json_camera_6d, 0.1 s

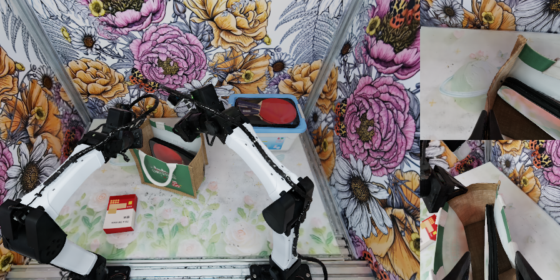R -100 -47 759, -65 2 76, 58 -64 51, 48. L -286 -13 849, -4 -11 99, 100 -3 3, 5. Camera 879, 0 -65 -76
{"right": {"position": [-0.100, -0.047, 0.759], "rotation": [-0.499, -0.767, -0.402, 0.577, -0.641, 0.506], "gripper": 0.048}, "left": {"position": [-0.286, -0.013, 0.849], "rotation": [-0.027, -0.994, -0.109, 0.999, -0.031, 0.035], "gripper": 0.005}}

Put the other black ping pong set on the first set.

{"right": {"position": [-0.102, -0.017, 0.765], "rotation": [-0.579, -0.738, -0.346, 0.503, -0.657, 0.562], "gripper": 0.048}, "left": {"position": [-0.286, -0.013, 0.849], "rotation": [-0.026, -0.994, -0.110, 0.999, -0.031, 0.036], "gripper": 0.000}}
